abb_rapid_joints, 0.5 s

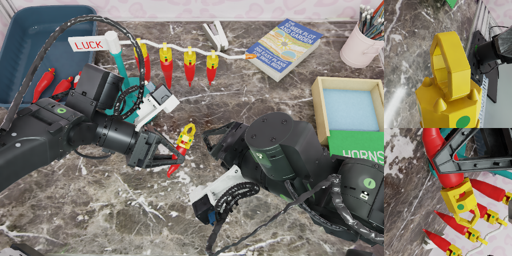R joints 55 63 54 -30 10 -95, 214 -36 231, 56 55 -61, 29 56 77, 46. L joints -27 82 54 -31 59 1, 213 35 179, -15 -88 -44, -62 -26 74, 21. Camera -2 3 716, 46 1 -89, 1 -100 0
T_ROB_R: MoveAbsJ [55.4,62.9,54.5,-29.7,10.1,-94.6], vmax, fine, tool0;
T_ROB_R: g_MoveTo 45.5;
T_ROB_L: MoveAbsJ [-27.1,81.8,53.8,-31.4,58.5,1.1], vmax, fine, tool0;
T_ROB_L: g_MoveTo 21.1;

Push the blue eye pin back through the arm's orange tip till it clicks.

T_ROB_R: MoveAbsJ [60.2,54.4,47.1,-29.1,27.9,-68.9], vmax, fine, tool0;
T_ROB_R: g_MoveTo 45.9;
T_ROB_L: MoveAbsJ [-35.7,65.7,37.4,-3.6,31.1,-16.2], vmax, fine, tool0;
T_ROB_L: g_MoveTo 0.0;
